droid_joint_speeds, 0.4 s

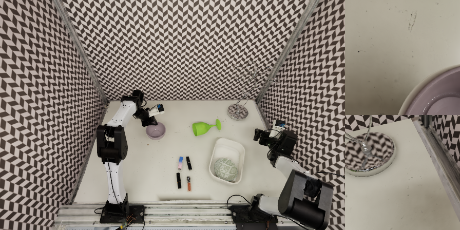R joints -27 76 32 18 -16 0, 363 -438 138, 88 -15 -44, -23 -97 -11, 94. L joints -7 122 108 -64 31 64, 445 173 124, 11 -52 -85, -96 -28 4, 8. Camera -110 59 876, 63 1 -77, 0 -100 -2

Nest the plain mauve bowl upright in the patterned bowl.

[0.00, 0.00, 0.00, 0.00, 0.00, 0.00, 0.00, -0.35, -0.19, -0.16, 0.08, -0.11, -0.29, 1.00]
